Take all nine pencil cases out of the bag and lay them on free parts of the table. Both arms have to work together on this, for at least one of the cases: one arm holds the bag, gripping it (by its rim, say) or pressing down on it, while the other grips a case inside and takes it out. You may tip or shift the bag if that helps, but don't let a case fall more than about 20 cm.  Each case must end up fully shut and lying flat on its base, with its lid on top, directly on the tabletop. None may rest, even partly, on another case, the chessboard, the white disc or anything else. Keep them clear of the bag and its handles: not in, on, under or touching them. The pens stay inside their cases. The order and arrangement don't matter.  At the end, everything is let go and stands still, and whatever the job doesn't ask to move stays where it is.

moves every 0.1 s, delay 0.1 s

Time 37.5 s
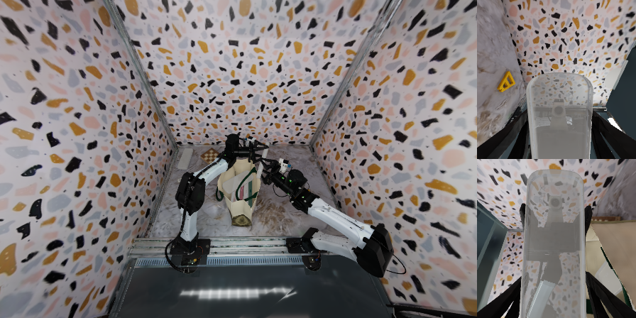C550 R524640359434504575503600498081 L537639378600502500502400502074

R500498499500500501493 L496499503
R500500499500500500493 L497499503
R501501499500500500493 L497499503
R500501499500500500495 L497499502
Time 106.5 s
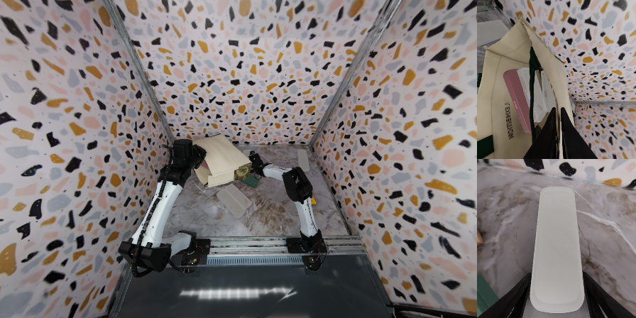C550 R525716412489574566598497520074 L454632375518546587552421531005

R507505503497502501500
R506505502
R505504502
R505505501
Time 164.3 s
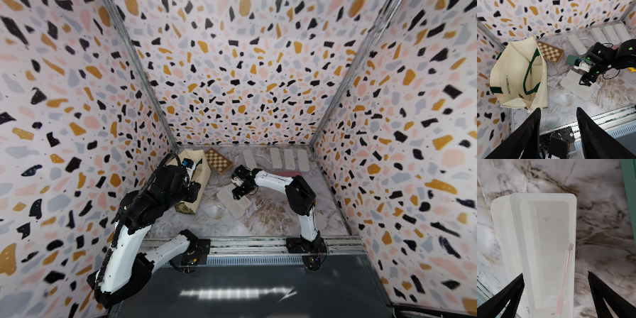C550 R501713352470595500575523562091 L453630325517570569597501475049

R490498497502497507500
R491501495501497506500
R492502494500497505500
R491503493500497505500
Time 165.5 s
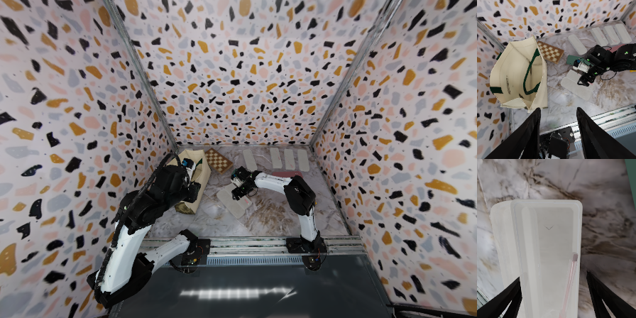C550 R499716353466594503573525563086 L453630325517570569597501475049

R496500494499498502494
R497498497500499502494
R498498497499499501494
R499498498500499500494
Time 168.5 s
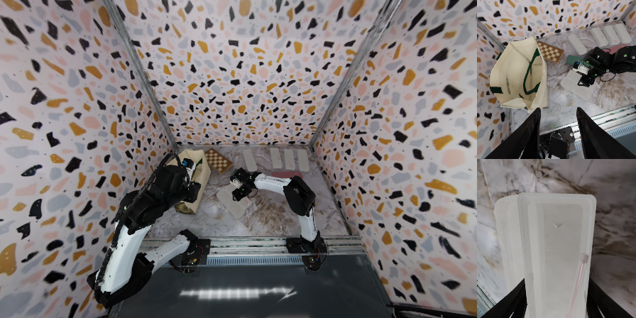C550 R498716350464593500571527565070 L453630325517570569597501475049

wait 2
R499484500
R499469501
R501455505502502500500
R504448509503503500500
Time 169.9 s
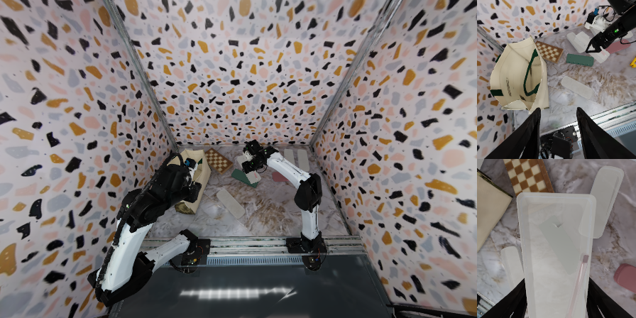C550 R516682384475592531589510544070 L454632326517572567595506469051

R555523576508520492500 L523522516494526519507
R553526578509518494500 L523521514495527518500
R549530579510516496500 L523521512495528517505
R546531582511515498500 L523521512495529516500
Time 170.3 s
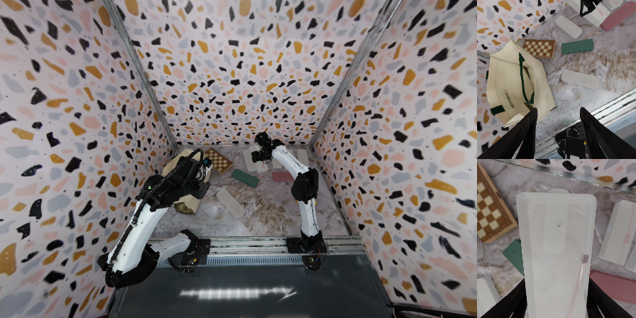C550 R534685406487590541597502526070 L460638331517580557583519448059

R540539574510512499500 L522523511495529515505
R534547565508510499500 L523524510494530515500
R521559542502506497500 L522524508494530514505
R508566526499503497500 L523524508494531513500
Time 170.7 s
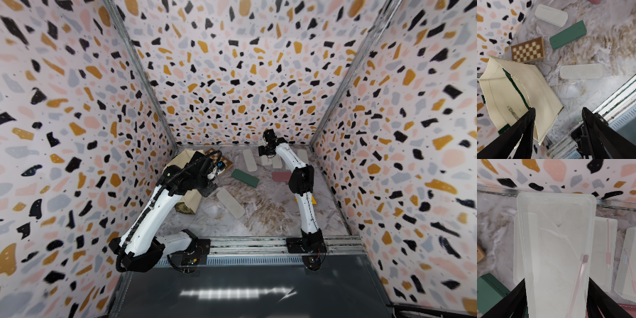C550 R547694426492587548599502513070 L466646336516587547562528427065

R502562514498502497500 L522525507494531513506
R499556510500501497500 L522526505494531512500
R499552508 L521527504493532512505
R500552508 L520528503493532511500
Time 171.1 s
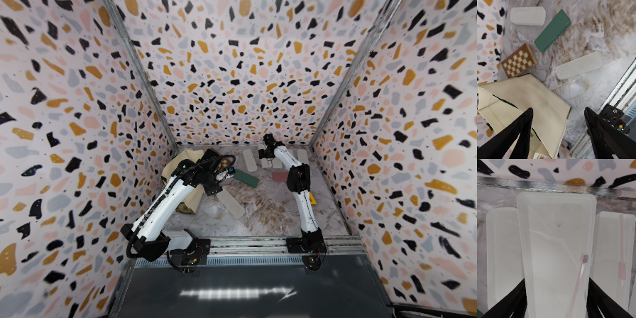C550 R549708429494589546599501512070 L472653338515592537535530411072

R500542508 L520529502492532510505
R500532508 L520530500492532509500
R500525507 L519530499491532509506
R501523506 L519531498491532508500
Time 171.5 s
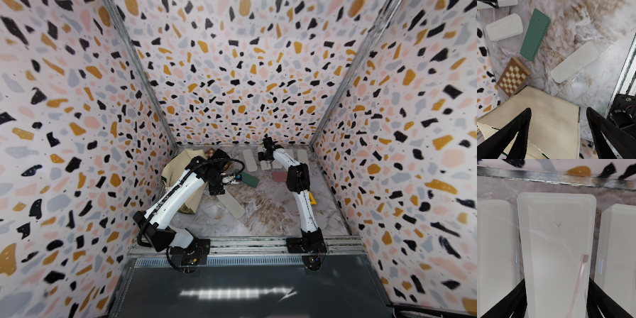C550 R549713429494588547599501512070 L478661340514596526505526403078

R501523503499501498519 L518531497491532507505
R501520500498501498519 L517532495490533507500
R502491494498501499512 L516532493489533506505
R502459490 L516533492489533505500
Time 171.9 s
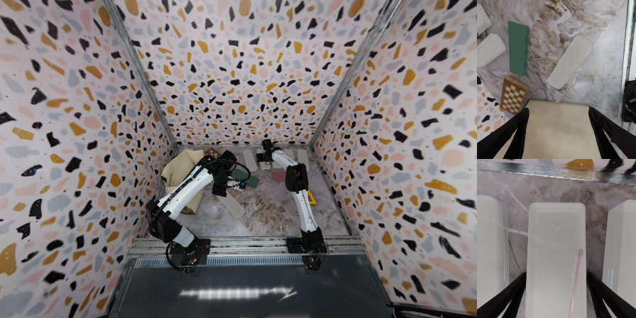C550 R549719431496588548599499511088 L483669341512598516474518405084

R515443478499502500500 L515533490488533505506
R529428467500503500500 L514533489488533504500
R545420459502505501500 L514533488487533503505
R556421458504507501500 L512534486487533503500
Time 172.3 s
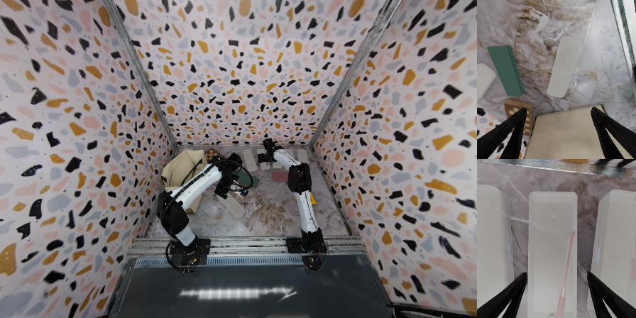C550 R552712424497590544599498511088 L487678341509599505446509416091

R565431458504508501500 L508525487489524502500
R566443456503508501500 L504515487491515501500
R542460469502505501500 L501507489493508500500
R519471483 L499505489493504500500
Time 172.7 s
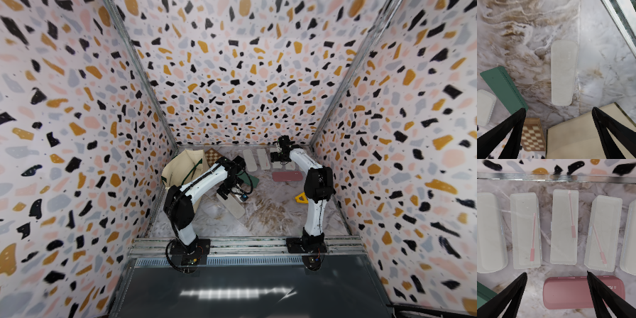C550 R572694410502589546600497501088 L490685341507600498429504430093

R504481494 L499505489493503500500
R498487494 L499505489493502501500
R498488494 L498505490494501501500
R498487494 L497504491495500502500
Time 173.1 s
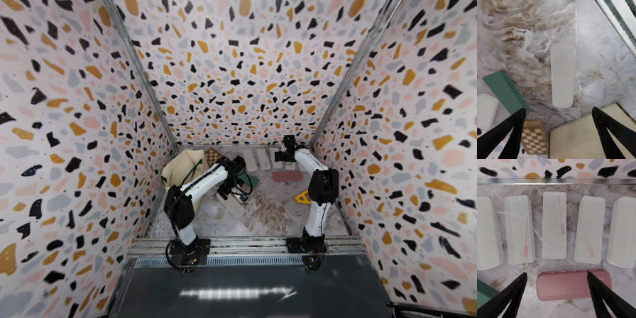C550 R576691409503588547600497499088 L491685340509600496427504432093

R498487494 L497503493496500502500
R499487496 L497501496
R499488498 L498501498
R500493500
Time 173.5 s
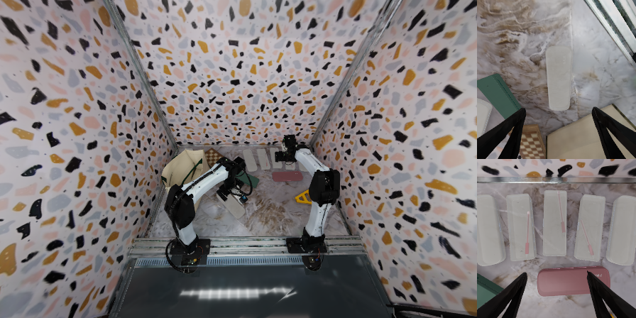C550 R575689408502588547600498500088 L490686338507599492427500432093

R500498501
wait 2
R500500502
R501500502
R500500502
R500500502
hold
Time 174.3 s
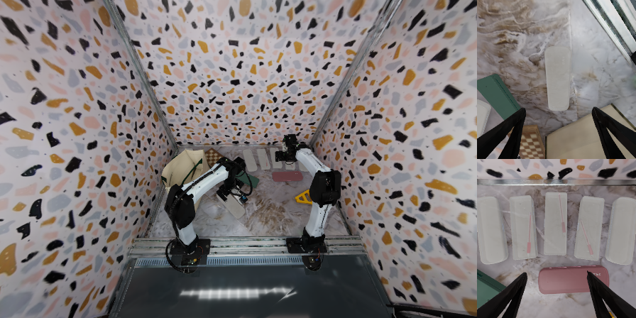C550 R575688407501588547600498500088 L490686338507599491427499432093

hold
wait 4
R513498495499499500500 L505510495504500503500
R526494488 L510521489507500505500
R536491482498498501500 L515530484510500507500
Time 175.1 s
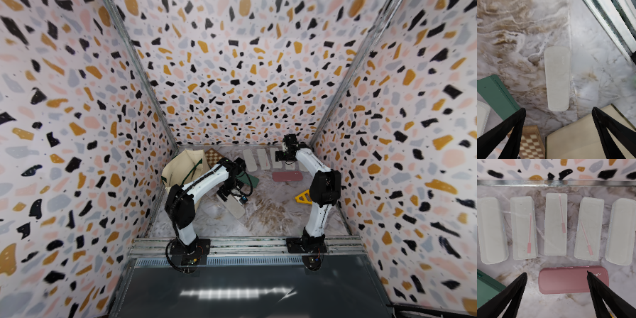C550 R576688407501588547600499501088 L490688336505600491426498433093

R544488474 L517529488513498507500
R542486470498498501500 L519526493516496505500
R536490468497496501500 L519525496517495505500
R531493466496495501500 L516527498515495504500
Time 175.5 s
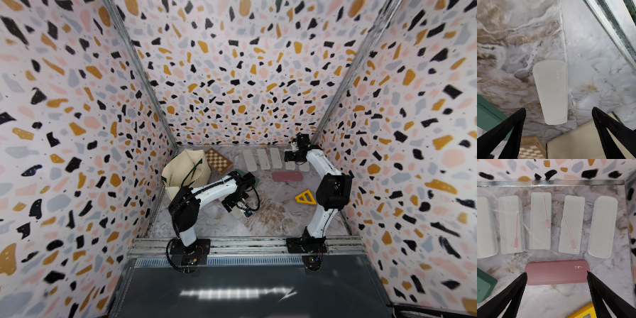C550 R590683402501588548600499500088 L494699328494600498423494436093

R530495464496495501500 L514528500513495503500
R530496462496495501500 L512530501511494503500
R529495460497495502500 L509527504509495502500
R527495459497495502500 L508523506507496500500
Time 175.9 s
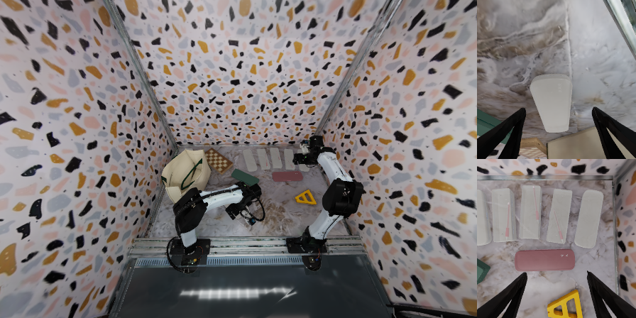C550 R601680394499588547600500502088 L498708324489599507424496435093

R524496458497495503500 L506520507506496499500
R521497457498495503500 L505520507505497499500
R519498455498495503500 L505521506504497499500
R517498454498495503500 L504521505504498499500
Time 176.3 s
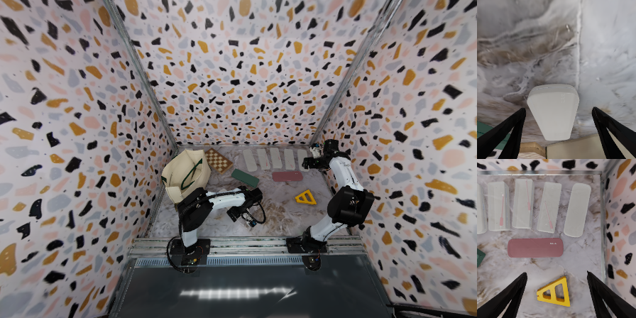C550 R611676383498588548600501503088 L499714324487599509425497433093

R515497454499495503500 L504515505503498498500
R512499453500494504500 L504508505503498498500
R509500452500494504500 L505503505503498498500
R506501451501494504500 L504502504503499499495
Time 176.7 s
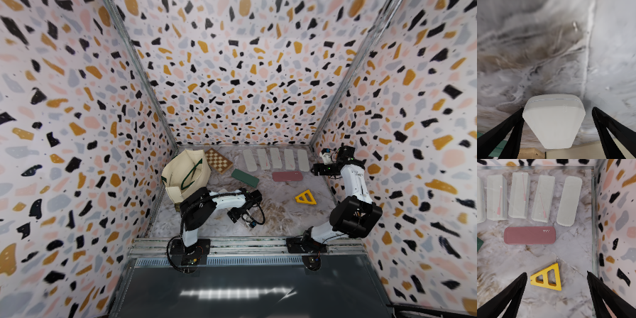C550 R619673370496587549600502504088 L499718325488599510426498433093

R502501451502494504500 L502502504503499499495
R500502451503494504500 L502502503502499500494
R496502451504494503500 L501502502502499500494
R493503452505494503500 L500502501501499500494
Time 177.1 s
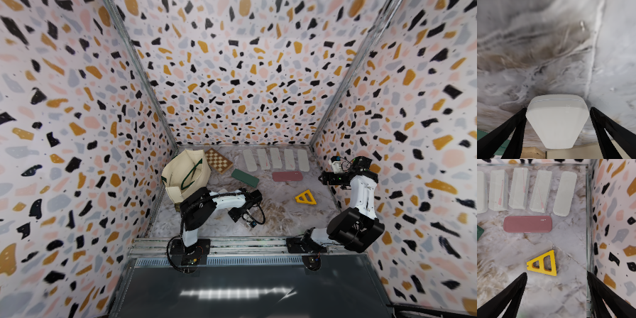C550 R624671356496585553600502505088 L500718325489599511426499433086

R489504455505494503500 L500501501501499500494
R488504468503494504500 L500500501500500500494
R485506474503494504500 L500500500500500500494
R484508477504495504500 L500500500500500500494
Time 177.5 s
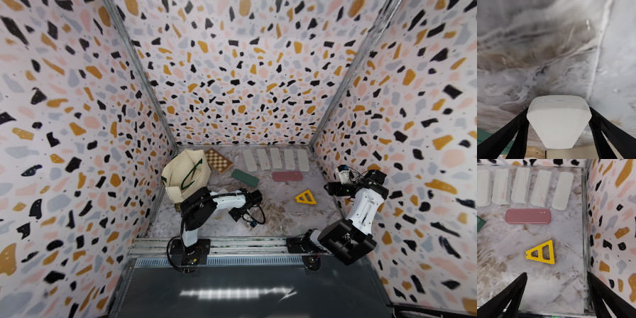C550 R625670343497581558600500506088 L500719326489599512427500432077

R484509476504497504500 L500500500500500500494
R485506479504497503500 L499500500500500500494
R486506484503497504500 L499500500500500500495
R486508487502497505500 L499500500500500500495
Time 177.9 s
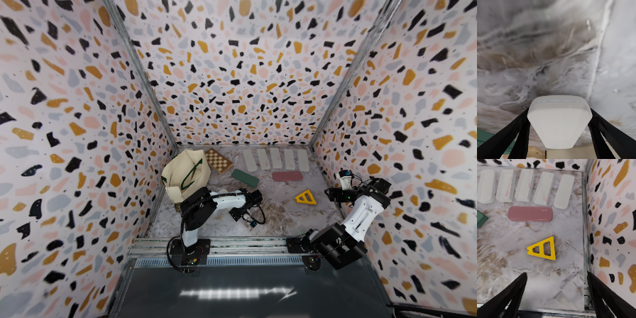C550 R624670337498578562600497507088 L500719326489599512427500432074

R487509488502497505500 L500500500500500500507
R487508488502497505500
R487507488502498505500
R487507489502498505500
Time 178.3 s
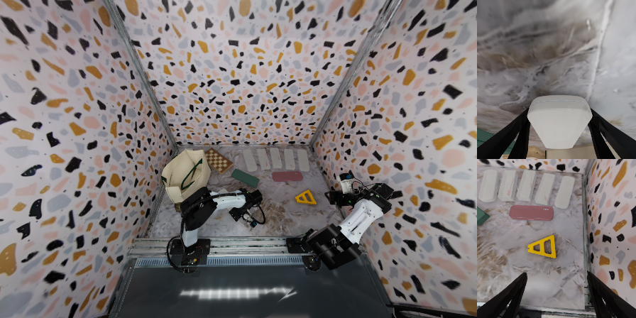C550 R623670334498577564600496507088 L500719326489599512427500432074

R487507492501498505500
R488507495500498506500
R489507497500498506500
R489508497500499506500
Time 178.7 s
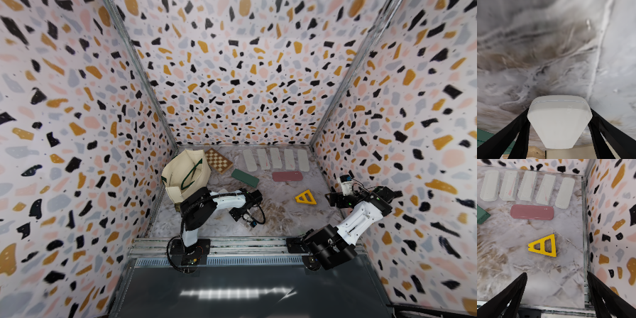C550 R622670332498576565600495508088 L500719326489599512427500432074

R490508497500499506500
R490508497500499506500
R492505498500499505500
R495503499500499503500
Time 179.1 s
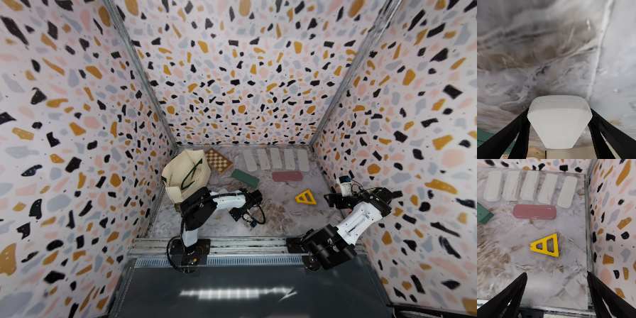C550 R621671331495576565600498509088 L500719326489599512427500432074

R497501499
hold
hold
hold
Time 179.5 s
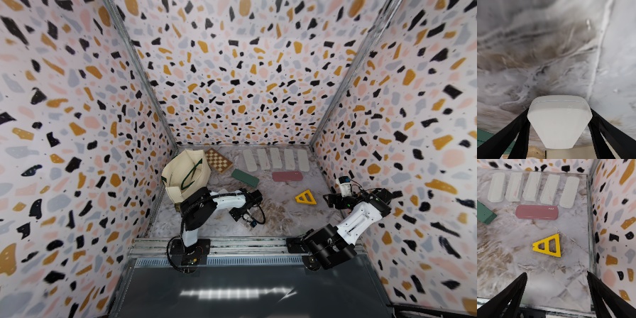C550 R620671331494575565600500510088 L500719326489599512427500432074

hold
L499484500
L500469500
L502452500499499498500
L507438502499497495500
L516432505495491486500
L522433506489485480500
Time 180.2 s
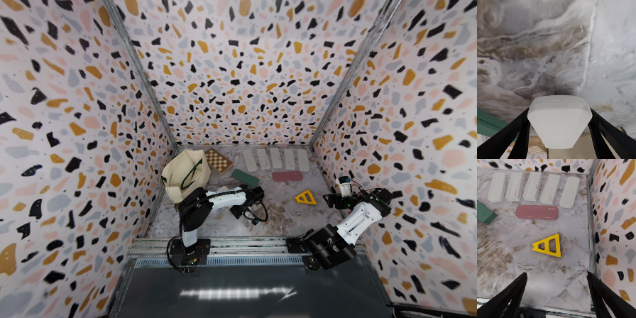C550 R620671331494575565600500510088 L502708327490599512427501432074

L526437507485480475500
L529439505483479472500
L532439502482479471500
L535437501481479469500
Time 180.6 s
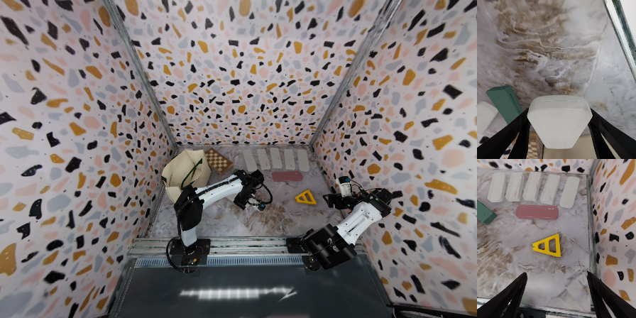C550 R620671331494575565600500510088 L510691332512599502443508419074

L538436502482478468500
L539438503482478467500
L540441504484479466500
L542441508487479463500
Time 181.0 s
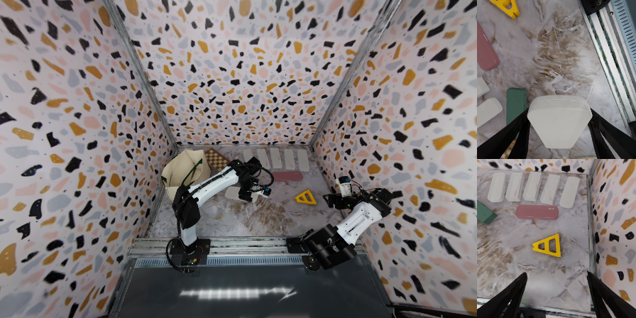C550 R620671331494575565600500510088 L520677334538592492465506407074

L542442511492480462500
L541442512496481461500
L538447512499483463500
L537450514502484464500
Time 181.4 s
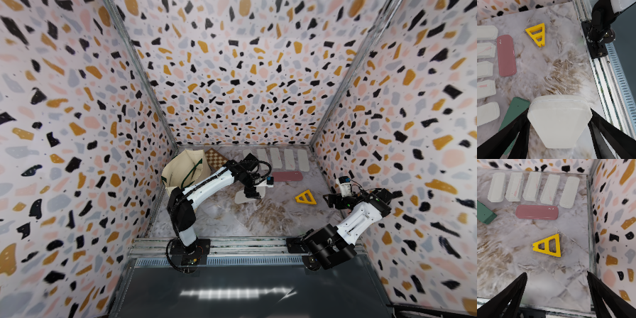C550 R620671331494575565600500510088 L529669336563578494487502401074

L535453515505486466500
L534453515507487466500
L534451514510488466500
L533450514511488466500
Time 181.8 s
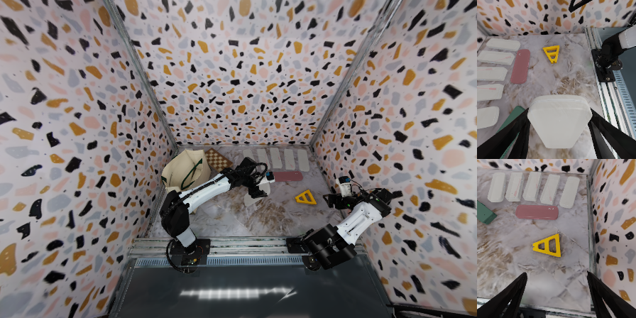C550 R620671331494575565600500510088 L536668339578563504504501400074

L531447516513487466500
L530445518514486466500
L528442518514485466500
L527440518514485465500
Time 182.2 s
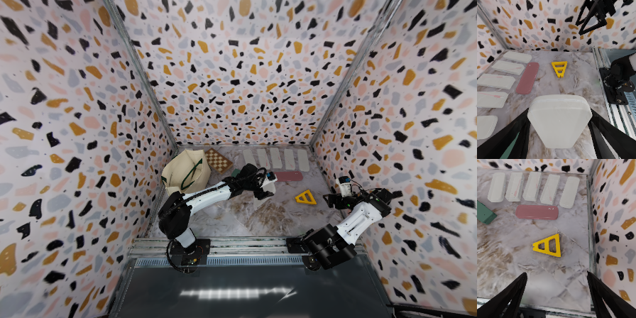C550 R620671331494575565600500510088 L543667341587546516517503402074

L527441518514484464500
L526445519514483464500
L526450519513483464500
L524452519512482464500
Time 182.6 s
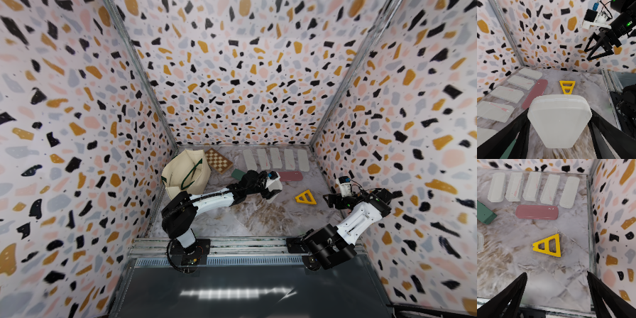C550 R620671331494575565600500510088 L551662343592524531531505405074

L520457519512482465500
L516462517512483465500
L506484512511487471500
L499503509509491477500
